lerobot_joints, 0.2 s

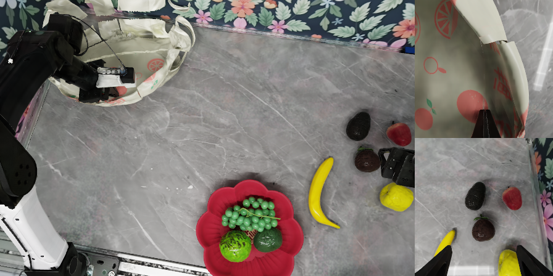R joints -18 81 60 -33 -11 -14, 359 -395 156, 58 -1 -81, -2 -100 0, 80. L joints 8 126 104 -63 20 87, 448 313 70, 11 -31 -94, -98 -19 -5, 2. Camera 166 1 732, 28 6 -96, 16 -99 -1
{"right_j1.pos": -18.3, "right_j2.pos": 81.4, "right_j3.pos": 60.0, "right_j4.pos": -33.4, "right_j5.pos": -10.8, "right_j6.pos": -13.8, "right_grip.pos": 86, "left_j1.pos": 8.3, "left_j2.pos": 125.7, "left_j3.pos": 103.6, "left_j4.pos": -62.6, "left_j5.pos": 19.6, "left_j6.pos": 86.6, "left_grip.pos": 2}

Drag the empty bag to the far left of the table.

{"right_j1.pos": -18.3, "right_j2.pos": 81.4, "right_j3.pos": 60.0, "right_j4.pos": -33.4, "right_j5.pos": -10.8, "right_j6.pos": -13.8, "right_grip.pos": 86, "left_j1.pos": 11.0, "left_j2.pos": 131.6, "left_j3.pos": 106.5, "left_j4.pos": -64.5, "left_j5.pos": 20.6, "left_j6.pos": 91.1, "left_grip.pos": 0}
